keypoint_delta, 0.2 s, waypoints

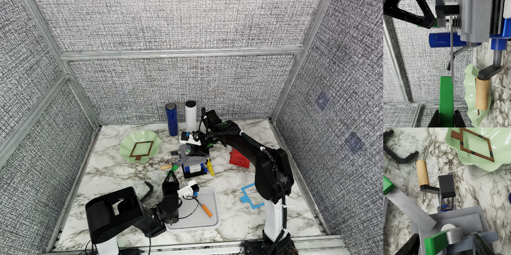R -12 709 520, -69 72 8, -5 -15 99, 54. L -94 738 406, -7 2 100, -4 100 -2, 14. Camera 885, 0 73 68, 100 1 0

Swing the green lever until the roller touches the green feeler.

R502495495497498496496495504 L501496504496484500494511499
